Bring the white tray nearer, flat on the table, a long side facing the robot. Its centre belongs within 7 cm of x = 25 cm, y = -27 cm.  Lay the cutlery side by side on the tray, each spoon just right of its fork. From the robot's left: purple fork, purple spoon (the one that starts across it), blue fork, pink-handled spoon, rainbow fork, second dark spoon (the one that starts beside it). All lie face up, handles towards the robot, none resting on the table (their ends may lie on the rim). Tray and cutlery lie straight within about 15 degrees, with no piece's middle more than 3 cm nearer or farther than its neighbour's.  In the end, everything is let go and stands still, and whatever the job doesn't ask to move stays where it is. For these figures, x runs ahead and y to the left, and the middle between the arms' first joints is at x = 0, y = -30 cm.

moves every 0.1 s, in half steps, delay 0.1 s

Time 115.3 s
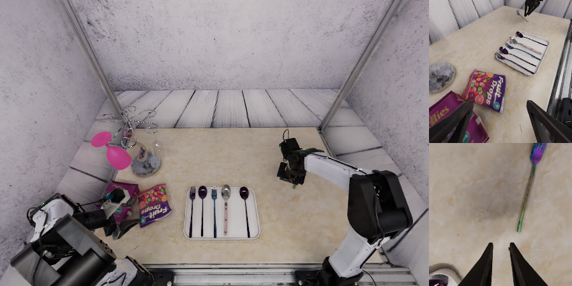C549 R582687359516596525590496457027 L428664315567557547558500418083

R562488555504510505500
R552488545504508505500
R552490540504506505500
R549492539502506506500
R553492544504506505500
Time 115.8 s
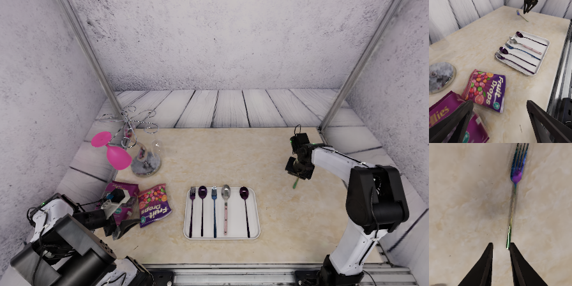C549 R592687366518595525586497449027 L428664315567557547558500418083

R554492541503506503500
R532490525
R521494524501500504500
R518496521
R522500523501502504500
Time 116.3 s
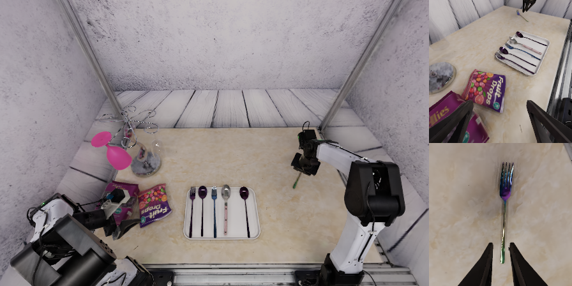C549 R600688371519595524583498444027 L428664315567557547558500418083

R523500520
R518498521
R515494521504500505500
R514494522
R515494524504500505500
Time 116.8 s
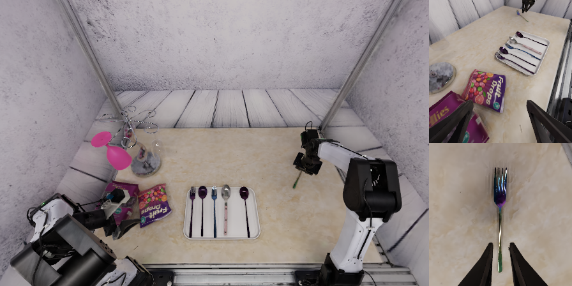C549 R604690373519596522581497442027 L428664315567557547558500418083

R514494522
R508492519
R505490515505498503500
R502488514505498503500
R502488514505496503500
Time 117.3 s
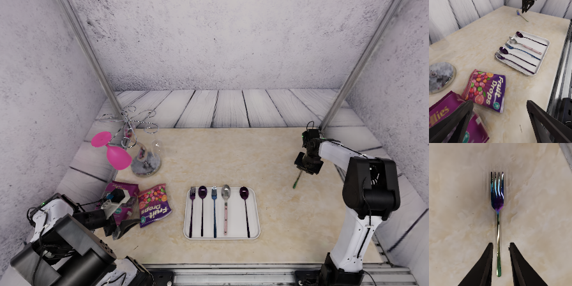C549 R605691374519596522580497441027 L428664315567557547558500418083

R502488514505498503500
R502488514505498503500
R503490513
R501494507
hold
hold
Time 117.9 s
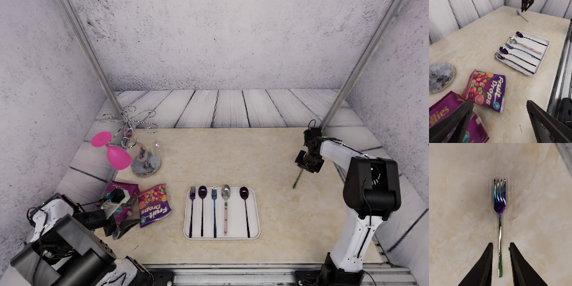C549 R606690375518595524581500441027 L428664315567557547558500418083

hold
R502524506
R506548513
R509558513
R509558508
